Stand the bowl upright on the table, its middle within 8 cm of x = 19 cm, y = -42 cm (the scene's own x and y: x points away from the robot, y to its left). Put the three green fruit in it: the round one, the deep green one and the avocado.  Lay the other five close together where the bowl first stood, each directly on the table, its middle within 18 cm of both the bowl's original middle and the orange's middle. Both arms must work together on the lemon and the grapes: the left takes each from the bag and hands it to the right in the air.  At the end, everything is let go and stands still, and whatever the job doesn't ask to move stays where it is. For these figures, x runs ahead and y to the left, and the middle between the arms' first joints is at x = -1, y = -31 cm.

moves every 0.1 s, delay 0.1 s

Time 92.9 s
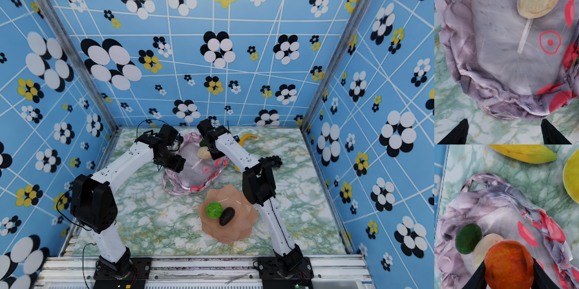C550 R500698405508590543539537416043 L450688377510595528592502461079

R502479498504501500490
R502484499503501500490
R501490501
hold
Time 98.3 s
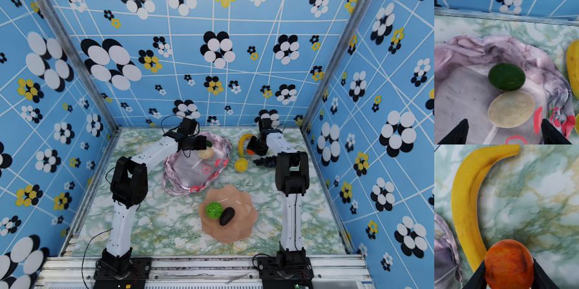C550 R545714421476589538587537467043 L476696415528579555596475487079

R494499501502498503490 L505496503504500500500
R496499500 L504497503
R498497501 L501498502
R499496502
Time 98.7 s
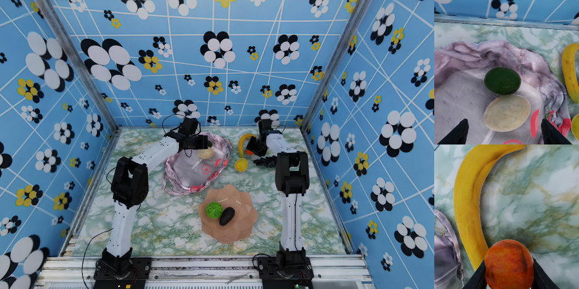C550 R544715421473588538586540469043 L478694416529577558596475486079

R500496501 L498501500
R500496500 L499502499
R500497500 L499502499
R500497500 L499502498
R501497500 L499502498
R501497500 L499502498
R501497500 L499502498
R500497500 L499502498
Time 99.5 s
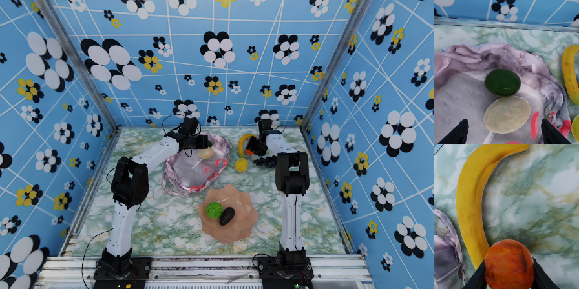C550 R544715421473588538586540469043 L478694416528576558596475486079

R500497500
R501497500
R501497500
R501497500
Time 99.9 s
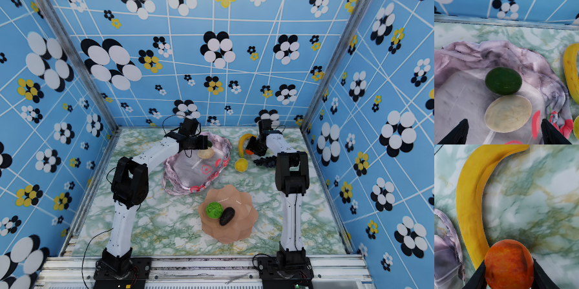C550 R544715421473588538586540469043 L478695416528577558596476486079

R500497500
R501497500
R501497500
R501497500500500500521 L501502503
R500498500500500500521 L503506507
R501495498500500500519 L506515514499499499500
R502493497 L509524521499498498500
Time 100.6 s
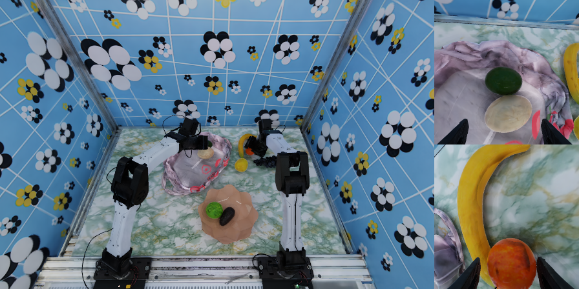C550 R544714421472588539586540469063 L478696417528577557596476486079

R504488494 L512531526499498498500
R504487492 L513532526499498498500
R507483488 L514527526500498497500
R509480485 L514522526501498497500
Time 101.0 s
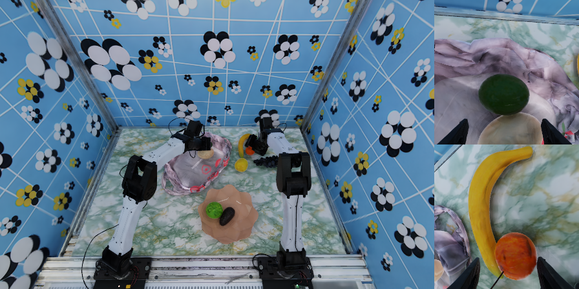C550 R544708420472587540586541470063 L482708424527578556596476487079

R510479482 L512519523501499497500
R509479479 L510517520
R507480477497498499500 L506513511
R505482475496498499500 L503508505
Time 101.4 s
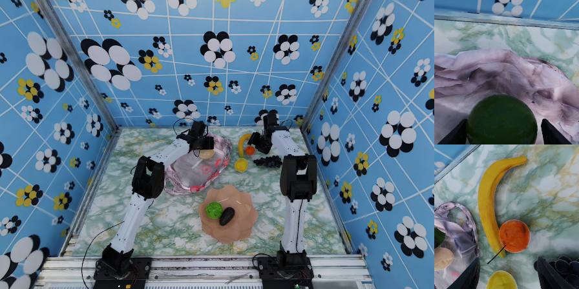C550 R547699415473587541586541470063 L485713430528576558596475486079

R501488475496494497500 L501504501
R499494475496491494500 L501502501
R497499474496488492500 L501502501
R495501474496487491500 L501502501
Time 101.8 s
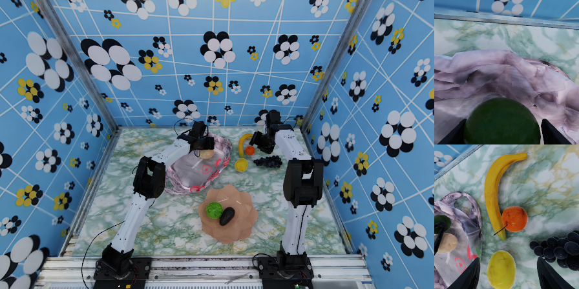C550 R547693409473588539589538476063 L485713430528576558596475486079

R493502473497486490500 L501503501
R490501472497486490500 L500504500
R490501472497486489500 L500505499498499500460
R491502473498486489500 L499503500499500500460
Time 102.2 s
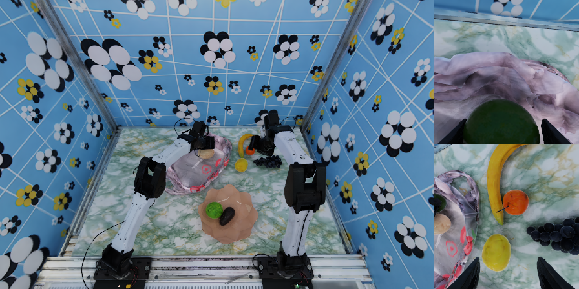C550 R544691401476590535595530488063 L485714431529577557596474487065

R492503473497486489500 L499501500500500500460
R492504473497486489500 L499500500500500500460
R492504474497487489500 L499500500500500500460
R492504473497487489500
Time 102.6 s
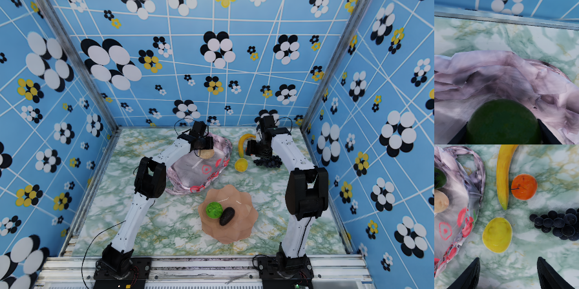C550 R540689393480592533598521502063 L485714431529577557596474487065

R493504473497487489500 L499496500
R493504474497487489500 L499491500
R494504474497487489500 L498477498
R494505474497488489500 L497463496
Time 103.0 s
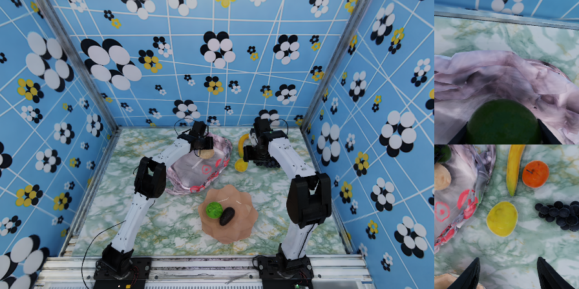C550 R537687385484594531598512515063 L485713430528578556596474488065

R496505479496490491500 L496454493
R498506484496493492500 L495449491
R500507488496495494500 L495446490503500499490
R501508490496496494500 L496445492505500498490
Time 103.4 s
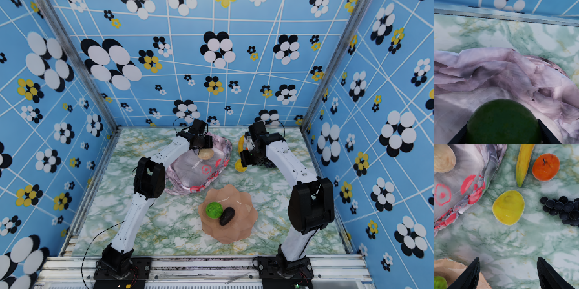C550 R535686381487595530597506524063 L484708428527580554596475489065

R501508491497497495500 L496451492504500498490
R501508492497497496500 L496461492503500499490
R501508492497498496500 L496469492
R501507494497498497500 L496471492
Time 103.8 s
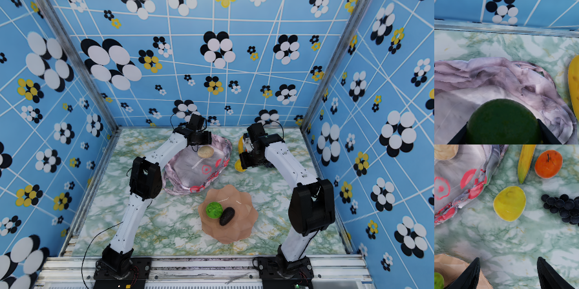C550 R534686379488595529596503527063 L483701427528578555596474488065

R501507494497498497500 L497469493
R501508494496498497500 L497467493503500499490
R501508494496499497500 L497465494504500499490
R500508494496499497500 L498467495504500499490
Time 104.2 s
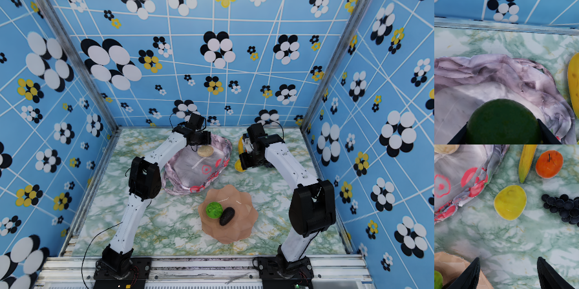C550 R534686378489595529596503528063 L483699426527579555596475488065

R501508495497499497500 L498470496504500499490
R501507496497499497500 L498474496503500499490
R502507496497500497500 L499475497503500499490
R502507497497500498500 L499475497504500499490
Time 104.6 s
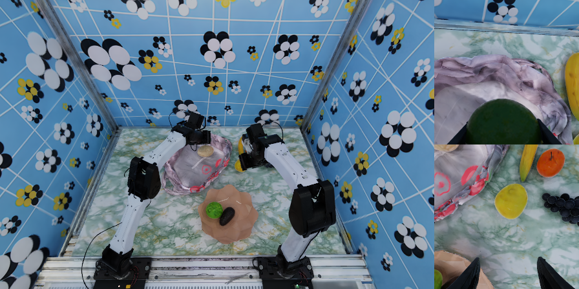C550 R534686378489595529596502529063 L482698425527579554596475489065

R501507498497500498500 L499474498504500498490
R501507498 L499476499504500498490
R501506499 L500482500504500499490
R500506500 L500494500
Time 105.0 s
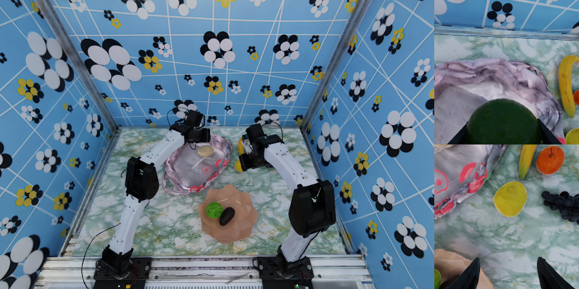C550 R534687377491596528596501529063 L482690424529577557596474488065

R500505500 L501504501
R499504501 L501507501
R500503501 L501505502
L501505502
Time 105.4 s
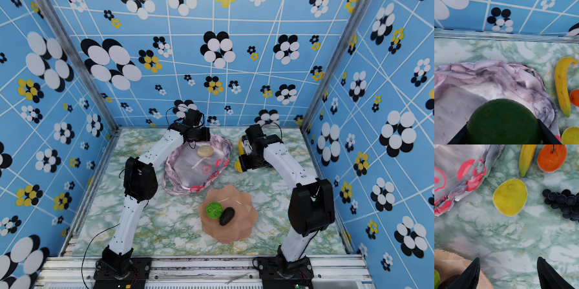C550 R535688377491596526596501529063 L482690424529577558596474488065

L501505502
L501505501
L500505501
L500506500
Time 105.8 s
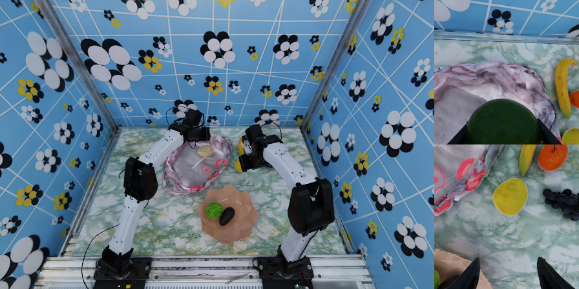C550 R535688377491596526596501529063 L482690425528576558596474488065

L500506500
L500506500
L500506500
L500505499
L501505500
L500505500
L500504500
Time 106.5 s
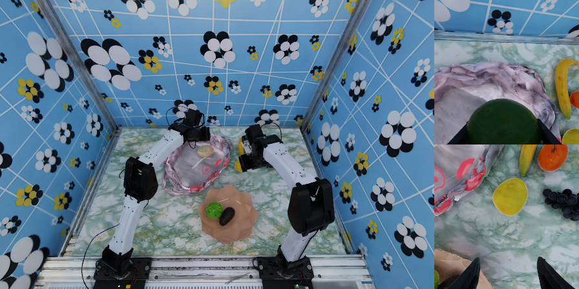C550 R535688377491596526596501529063 L482691425528576558596474488065

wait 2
L500498500
hold
L502498493
L504498487499500500490
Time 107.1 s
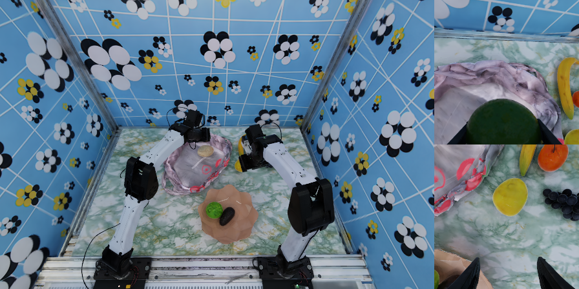C550 R535688377491596526596501529063 L482692425528577558596474488065

L506497474498500500490
L510485465499501499490
L514471459502501497490
L515466458502500496490
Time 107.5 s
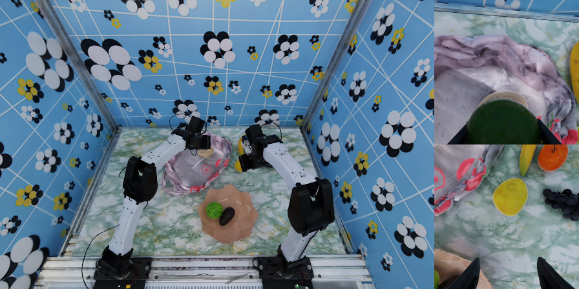C550 R535688377491596526596501529063 L483698415526582551597477488065

L514471459502499497490
L512476461501498497490
R497499502501499500522 L510479460501498497490
R496499503501497500522 L509480459500498497490
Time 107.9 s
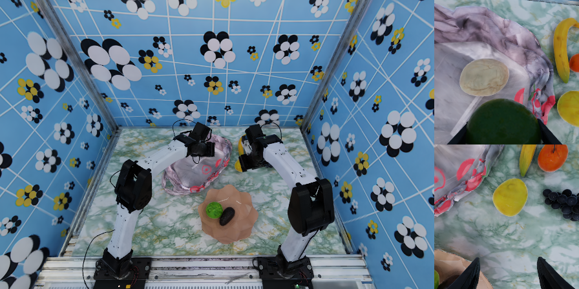C550 R534688377491596526596501529074 L488696400526583548596477487065

R493500506502495500511 L509479459501498497490
R489500508503493500500 L510478460501498497490
R485500511504490500500 L509479460500498498490
R482499514505489500500 L509481459500497498490
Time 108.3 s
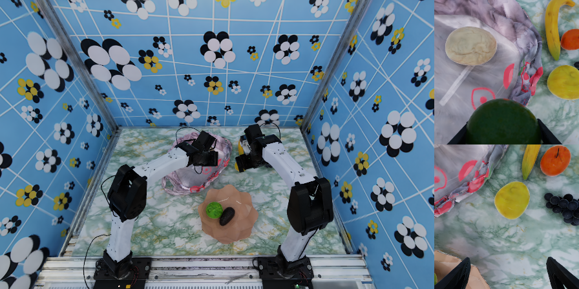C550 R533689378491596527594499534084 L493695387527585546596477485065

R479498517506486500500 L507484458499497498490
R477498519507485501500 L504487455498497499490
R476498519508483501500 L504487456498497499490
R475498519508483501500 L503487455497497500490
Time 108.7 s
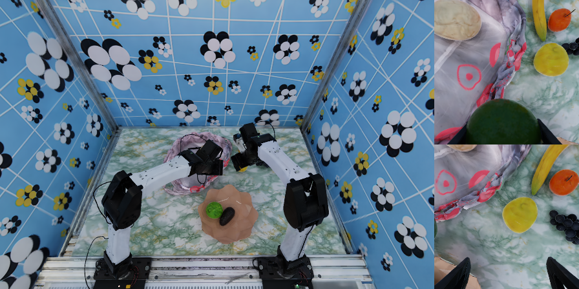C550 R527689383488594531588496546084 L497693373528585544596477485065

R474498520508482501500 L503488455497497500490
R473497521508482501500 L502489454496497501490
R473497521508482501500 L500491454496497501490
R473497520508482501500 L499492454496496501490
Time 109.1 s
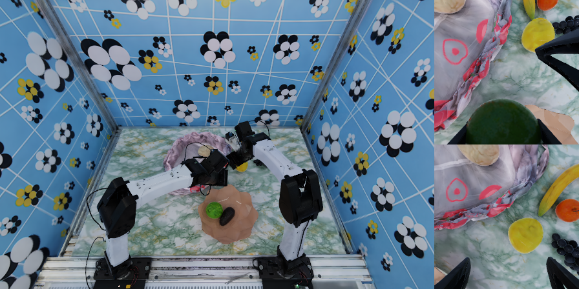C550 R520690389483592535580492560084 L502692360528587541596476484065

R473497519508482501500 L498493454496496501490
R472497519508482501500 L499492455496496502490
R472497519508482502500 L499492455496496502490
R472497519508481502500 L498493455496496502490
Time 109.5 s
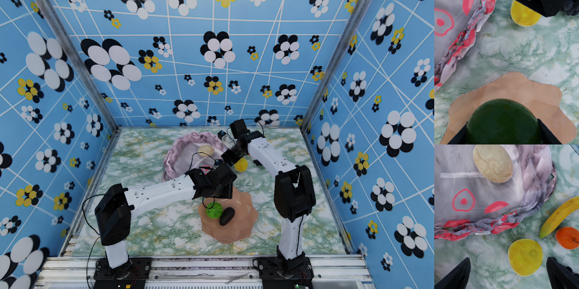C550 R513690395477590537568487572084 L506692345528589537596477484065

R472497519508481502500 L497492456497496502490
R472497519508482502500 L496492456497496502490
R471497518507482501500 L496493457497496502490
R471498517507482501500 L496494457497496502490
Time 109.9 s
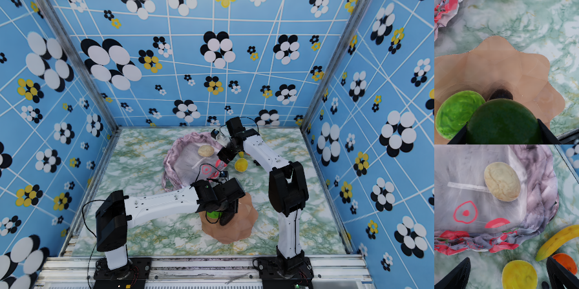C550 R507691400471587539556482581084 L510691331528590534596477483065

R471498517507482502500 L496498458496496502490
R472500516507483502500 L496501460496496502490
R475501514506484502500 L494512472497496502490
R477501512506485502500 L492520483499495502490
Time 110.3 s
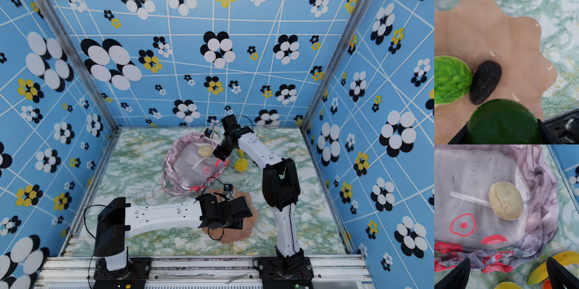C550 R500692406465585539542477588084 L514692317528591530596476483065

R481500508505487502500 L489524493499495503490
R483500507504490502500 L492522498500496502490
R484501507503492502500 L495519501501497501490
R485501506503493502500 L495520501501497502490
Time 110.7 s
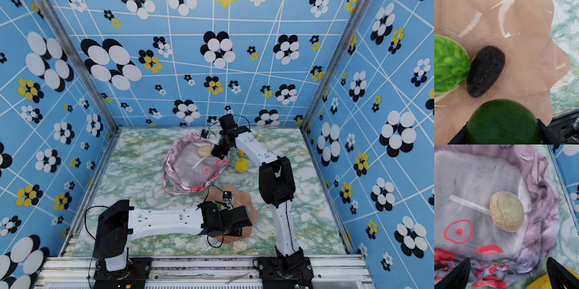C550 R497693409462584539534473590084 L512698315527592530596476485065

R486501505502494503500 L494519501501497502490
R487501504501496503500 L494516501501498502490
R488500504501497503500 L493514500501498502490
R488501504501497503500 L493513500501498502490
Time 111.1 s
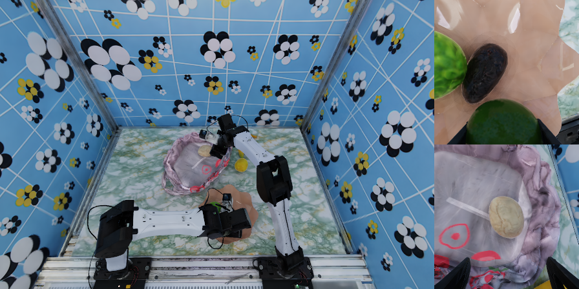C550 R495695410461584538531472591084 L512702315527591530596476486065

R488503503501498503500 L493514500500498503490
R488502504501498503500 L493514500500498503490
R490501503500498503500 L493512500500498503490
R491499502500499503500 L491509500500498503490
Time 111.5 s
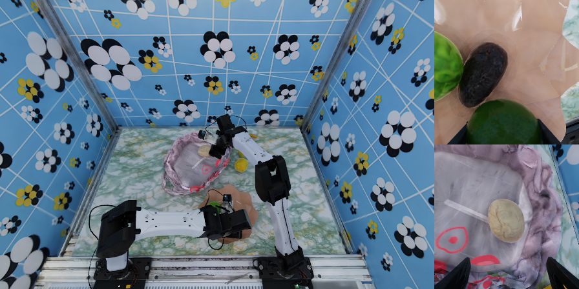C550 R493696411461583538530472591084 L513705315528591530596476486065

R493497501 L491507500500498503490
R494497499 L491506500500498504490
R494497499 L491506499500498504490
R493497499 L491506499500498504490
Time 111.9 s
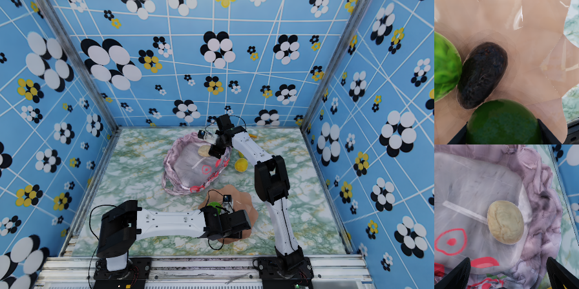C550 R493696411460583538530472591084 L513705315528591531596475486065

R494497500 L491506499500499504490
R495498500 L492505499500499504490
R497499500 L493504499
L496502499
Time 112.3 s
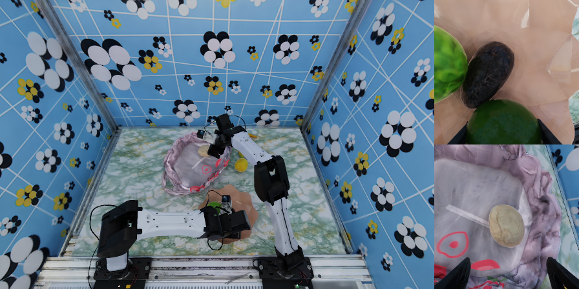C550 R491695411458582538529472592084 L511706315525592531597478488065

L498501500
R500502500
R501502500
hold
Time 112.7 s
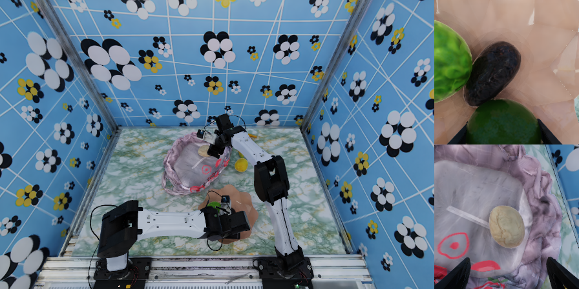C550 R491695411458582538530473592084 L511707315524592531597479488065

hold
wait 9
R499505502 L501499500500500499521
R497510503 L501499500500500499521
R492519508499502500500 L499494498500500499518
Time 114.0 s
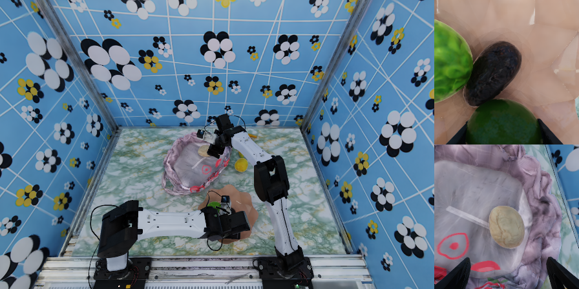C550 R491696412458582538530473592084 L511707315524592531597479488084

R488526512498503501500 L497488496
R484527515499504502500 L493475493
R483523517501504502500 L488461489
R486510515502503502500 L490458491
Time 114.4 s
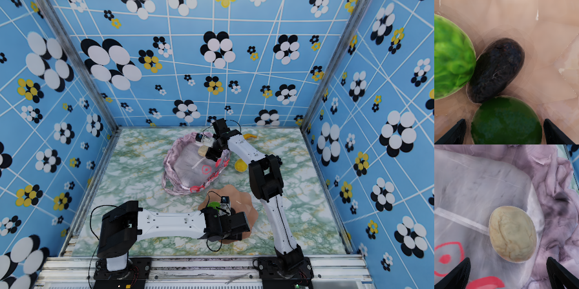C550 R488709414459584535532478592084 L508705313521593530597482487085

R487506517504502502500 L486457502501501497500
R487507518504502501500 L479463512501501499500
R487510518504502501500 L471474522501503502500
R487513516503502500500 L468480529500504503500
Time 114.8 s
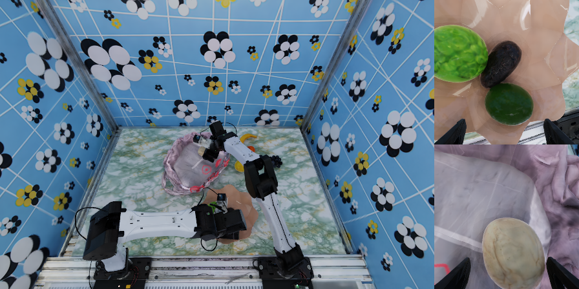C550 R484714418457583536533477592084 L504695315523592531597480487085

R492507510 L468487531500505503500
R496498508 L468493528499507504500
R499494506 L469494525498509504500
R499495505 L470493525498509503500
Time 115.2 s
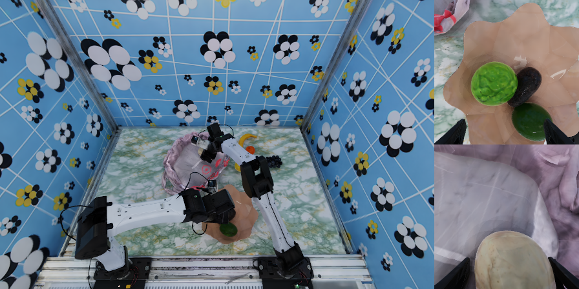C550 R482717419457583536533477592084 L494693328519593532598485486085

R499495505 L471491525499509502500
R499495505 L472491525499509502500
R499495505 L473492524499510502500
R499496503 L473492525499510502500
